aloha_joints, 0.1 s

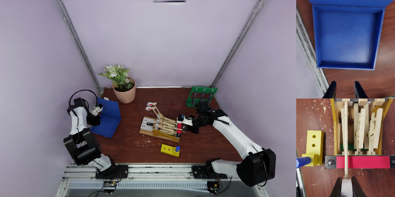R joints 16 73 61 -62 -27 -58, 227 -163 157, 10 50 -86, 97 -23 -2, 12. L joints 30 90 76 -68 8 47, 276 437 142, 19 -6 -98, -30 -96 0, 24. Camera -123 67 884, 64 1 -77, 0 -100 -1
[0.517, 1.568, 1.320, -1.180, 0.143, 0.812, 0.28, 0.278, 1.281, 1.062, -1.083, -0.474, -1.011, 0.14]

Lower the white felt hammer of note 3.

[0.517, 1.568, 1.320, -1.180, 0.143, 0.812, 0.28, 0.277, 1.283, 1.066, -1.095, -0.459, -1.018, 0.09]
